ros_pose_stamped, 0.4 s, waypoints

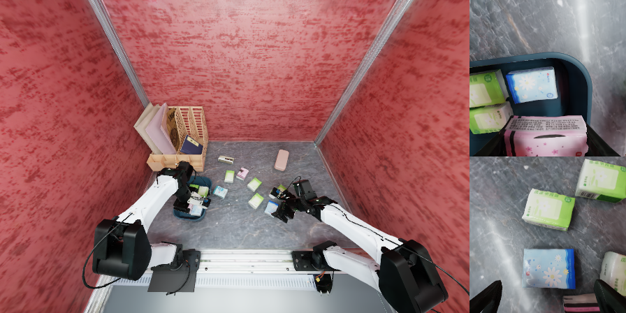R 221 -160 72, 26 51 -82, 88 -47 -1, 90. L 212 264 106, -5 -6 -100, -97 24 4, 63. Camera -50 58 797, 63 -1 -77, 0 -100 1
right_pose: {position: {x: 0.2209, y: -0.1597, z: 0.0717}, orientation: {x: -0.819, y: -0.489, z: -0.255, w: 0.159}}
right_gripper: {position: 0.0898}
left_pose: {position: {x: 0.2119, y: 0.2643, z: 0.1060}, orientation: {x: 0.616, y: -0.786, z: 0.007, w: 0.039}}
left_gripper: {position: 0.0631}

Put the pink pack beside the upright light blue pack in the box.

right_pose: {position: {x: 0.2217, y: -0.1602, z: 0.0716}, orientation: {x: -0.820, y: -0.487, z: -0.256, w: 0.157}}
left_pose: {position: {x: 0.2284, y: 0.2795, z: 0.1118}, orientation: {x: 0.654, y: -0.755, z: 0.020, w: 0.031}}
left_gripper: {position: 0.0601}
